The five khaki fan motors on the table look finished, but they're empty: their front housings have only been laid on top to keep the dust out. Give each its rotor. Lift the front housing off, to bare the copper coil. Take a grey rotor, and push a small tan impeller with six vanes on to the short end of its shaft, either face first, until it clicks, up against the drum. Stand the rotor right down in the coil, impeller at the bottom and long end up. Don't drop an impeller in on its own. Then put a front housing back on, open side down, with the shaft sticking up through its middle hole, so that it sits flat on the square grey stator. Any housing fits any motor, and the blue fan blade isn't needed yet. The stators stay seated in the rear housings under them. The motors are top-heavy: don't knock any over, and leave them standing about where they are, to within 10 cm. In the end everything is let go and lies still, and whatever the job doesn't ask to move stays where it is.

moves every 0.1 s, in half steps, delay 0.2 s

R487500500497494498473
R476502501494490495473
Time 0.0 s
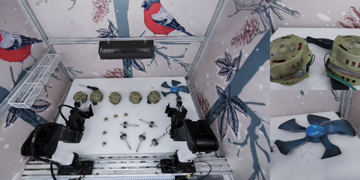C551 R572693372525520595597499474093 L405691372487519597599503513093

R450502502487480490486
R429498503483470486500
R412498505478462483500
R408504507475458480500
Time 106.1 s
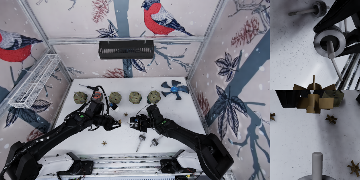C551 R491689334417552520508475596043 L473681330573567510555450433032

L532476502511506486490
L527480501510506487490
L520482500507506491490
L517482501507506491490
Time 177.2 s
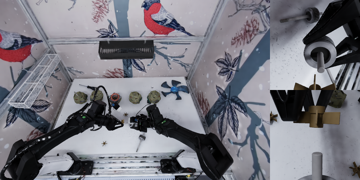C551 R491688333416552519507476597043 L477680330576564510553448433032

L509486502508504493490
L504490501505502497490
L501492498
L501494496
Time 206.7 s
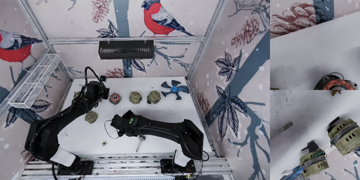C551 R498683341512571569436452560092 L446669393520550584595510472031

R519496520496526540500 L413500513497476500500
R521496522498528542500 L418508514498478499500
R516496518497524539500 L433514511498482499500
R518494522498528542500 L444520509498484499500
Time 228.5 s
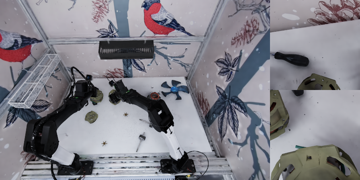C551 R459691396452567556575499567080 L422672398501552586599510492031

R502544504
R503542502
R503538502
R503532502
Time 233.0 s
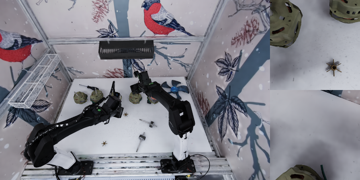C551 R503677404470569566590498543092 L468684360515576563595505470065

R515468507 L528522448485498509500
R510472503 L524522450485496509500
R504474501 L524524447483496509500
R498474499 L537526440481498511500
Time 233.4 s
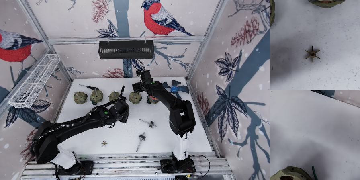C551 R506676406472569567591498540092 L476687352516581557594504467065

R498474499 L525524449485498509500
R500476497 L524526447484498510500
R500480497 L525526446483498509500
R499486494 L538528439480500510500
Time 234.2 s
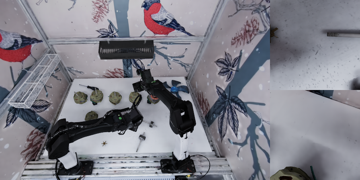C551 R507675406472569567592498540092 L493692337517587545593501463065

R500488500 L525526446481502511500
R500492500 L517524450484500510500
R497496500 L508522455486498512500
L511520457486498512500
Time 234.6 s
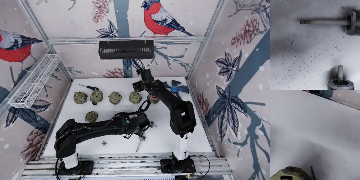C551 R507674406472568567592498540092 L501694330518590539592499460065

L508520461486500512500
L503520464489500511500
L492518471490500513500
L491518475491500511500
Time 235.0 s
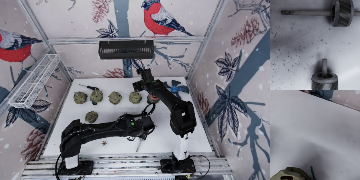C551 R507673406472568568592498540092 L506695325518592535591497459065

L490516477491500511500
L493516477491500511500
L493516477493500512500
L493516477493500512500
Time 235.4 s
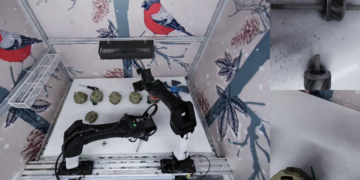C551 R507673406472568568592498540092 L508696323518593532591496459065

L488516480493498512500
L482514484494498511500
L480512487496498512500
L479512488496498512500
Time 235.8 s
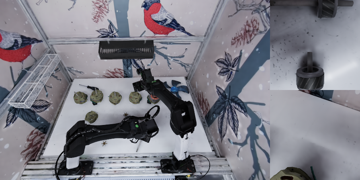C551 R507673406472568568592498540092 L510697321518593531591496458065

L480512490496498512500
L480512490496498512500
L483510492497500510500
L487508494498500506500
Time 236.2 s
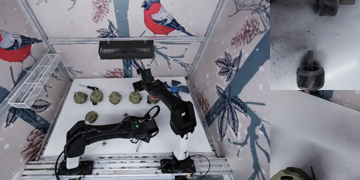C551 R507673406472568568592498540092 L510697321517594530591497459065

L492502497
L496502499
hold
hold
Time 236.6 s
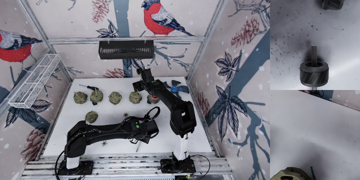C551 R507673406472568568592498540092 L508698320514595529591499459065

hold
L497524495
L493548492
L497562495
L506556502
L517546508502500494500
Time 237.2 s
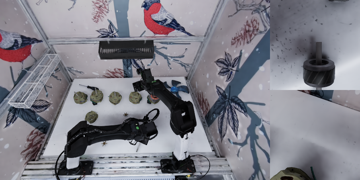C551 R507673406472568568592498540092 L506703319511595528591501459065

L518540509502500494500
L514534511
L511530511
L509526512
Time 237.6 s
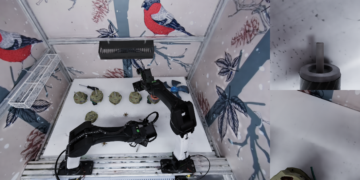C551 R507673406472568568592498540092 L506710319512595528591501459065

L508526509
L505520509
L504522511
L504522511
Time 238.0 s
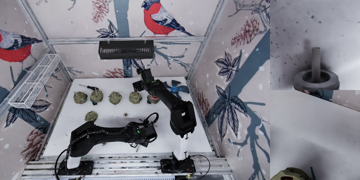C551 R507673406472568568592498540092 L508713319513595529591500459065

L501522511
L500520510
L500514510
L500512510
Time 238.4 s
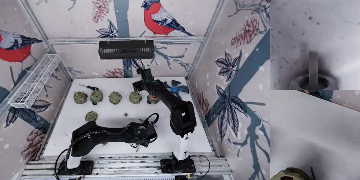C551 R507673406472568568592498540092 L508715319514595529591500459065

L500510510
L498510509
L498510506
L499506504
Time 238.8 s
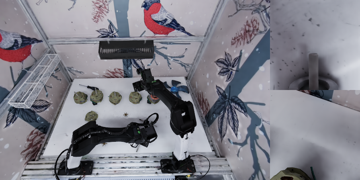C551 R507673406472568568592498540092 L508715320514595529591499459065

hold
hold
hold
hold
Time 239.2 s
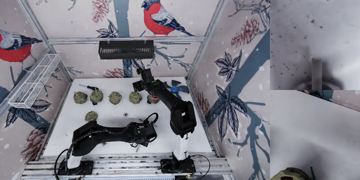C551 R507673406472568568592498540092 L508716320513595529591500459065

hold
L500500500500498500460
L500500500500498500460
L500500500500498500460
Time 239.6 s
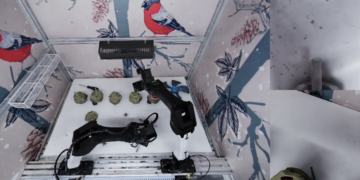C551 R507673406472568568592498540092 L508716320514595529591500458056

L500500500500498500460
L500500500500498500460
L500500500500498500460
L500492500
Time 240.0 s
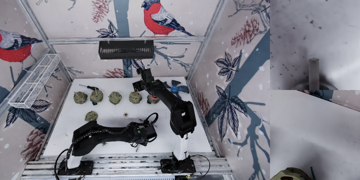C551 R507673406472568568592498540092 L508716320514595529591499458044

L500486500
L499470502
L499454502
L487438510504500498490
L477424520508502493490
L458418533514504488490
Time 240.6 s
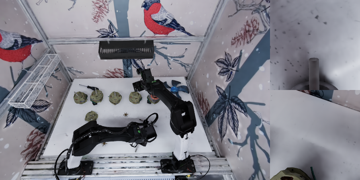C551 R507673406472568568592498540092 L506716320510596528591502458044

L441414543521508486490
L444426542524508486490
R495504493498498499460 L448436546527510485490
R488506486497494498460 L452444551530512485490
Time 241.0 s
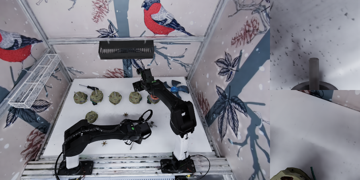C551 R507673406472568568592498540092 L497711323510595529591503458044

R483508479497492495475 L445444556531512484490
R486508479497492495495 L469444549528510484490
R479514465493488492500 L472440552531510484490
R474520452491484488500 L469440552532512482490
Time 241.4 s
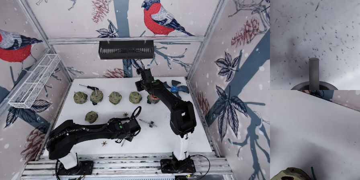C551 R506673405471568568591498540049 L484709327511593535590506456044

R471526439490482484500 L449442554534512483490
R478524444490484487500 L463444550530510485490
R476524433490482484500 L469442552531512484490
R475520425489478481500 L469442555534514483490
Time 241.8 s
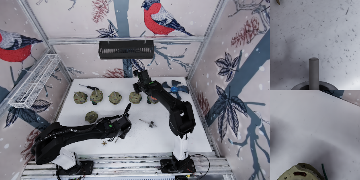C551 R501675401469570564589497546048 L474706332514590541588507454044

R467520410488474480500 L453442557534514483490
R475510425491478483500 L470444548531512484490
R478508424491478483500 L476442547531514484490
R481510421490478480500 L474444549532516482490
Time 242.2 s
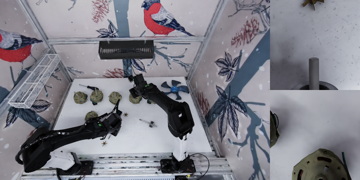C551 R494680393468576557583494555048 L463704338516586548587510453044

R475516409489474479500 L461442553534518483490
R481512421492478481500 L472442549531514484490
R484512421490478480500 L479440549534518483490
R485514419490478480500 L476438550536520483490
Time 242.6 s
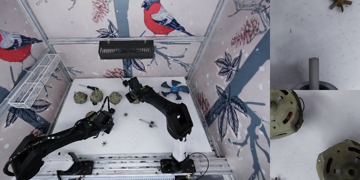C551 R488683384467580550576491564048 L452703343518583553587512451044

R478518409487474477500 L461438556538522481490
R485512425489478481500 L476436550535518484490
R487514423490478480500 L482432552537522486490
R485518425489478479500 L481430554540524485490
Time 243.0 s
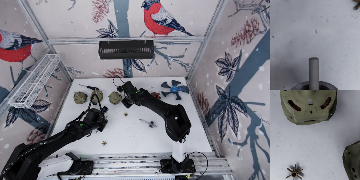C551 R481686374467584542568489573048 L441701347521579557586513451044

R477522416489474476500 L463430557542524485490
R482518430490478480500 L474434549540520488490
R483524431489478479500 L482430549543526488490
R485532429486478476500 L478426554544528489490
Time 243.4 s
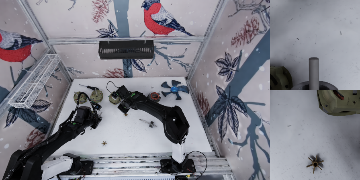C551 R476688363469588536558488580048 L431700352524575561586513450044

R478536421485474473500 L459422562547526489490
R485530432487478477500 L473430553543522493490
R487532429489476476500 L484432549542526495490
R489530427487476474500 L487428548545528495490
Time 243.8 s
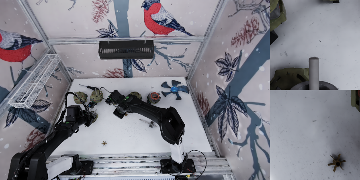C551 R469691354471591529548488587048 L421698357528570566585514449044

R479534420485474473500 L475424554545526495490
R489528430487478477500 L480424551542520498490
R491532427487478474500 L496420548542522498490
R493530425485476473500 L503416548542522498490
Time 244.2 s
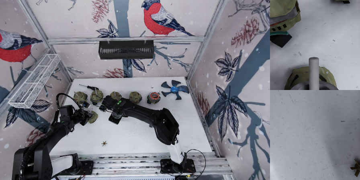C551 R463694345475594522537488592048 L415698359532566568583514446044

R483532418484472472500 L498418547541520499490
R495530429487476474500 L498422544538516500490
R498530425485476473500 L505424539537516501490
R498530425485476473500 L513426536534516502490
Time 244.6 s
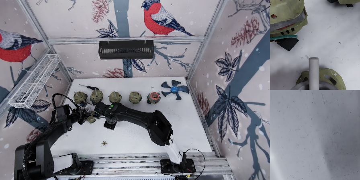C551 R456697336480597516527490596048 L412697361535563569582515444044

R490528423485474473500 L511428534533514500490
R499528428484476475500 L511430534532514502490
R508526435484480475500 L510430533532512502490
R516522444486482476500 L506438531529510502490
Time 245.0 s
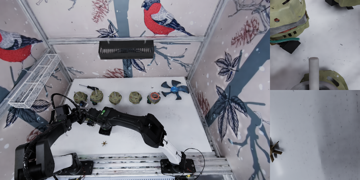C551 R450701327485598511516491598048 L412696362537561570581516443044

R514518450487484477500 L505454522522508502490
R516518451489484479500 L504468511514504501490
R517516452489486479500 L501480506509502502490
R524516460490488480500 L499490502
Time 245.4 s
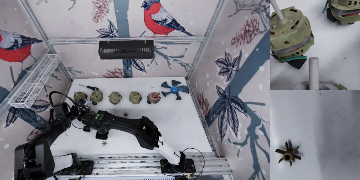C551 R447703321489599507509494599048 L413690366540554574578522441044

R524514466490488480500
R523514467491488483500
R522512466491488483500
R521514463491488483500
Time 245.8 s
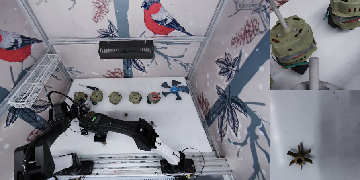C551 R445704318492600505505495600048 L413688366541551575577525441044

R522512466491490483500
R524512473492492484500
R529510477492494484500
R530508481492494484500
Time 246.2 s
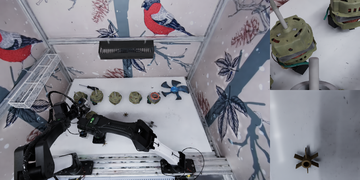C551 R444705316493600504502496600048 L413688366541551575577525441044

R529508482494494485500
R526508483493494487500
R525508484494494488500
R518508486495496491500
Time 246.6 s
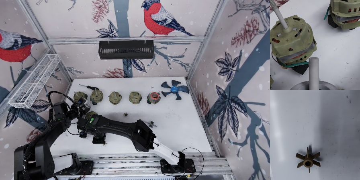C551 R444705315494600503501497600048 L413688366541551575577525441044

R513508490498498493500
R508506496
R506506499
R503504500
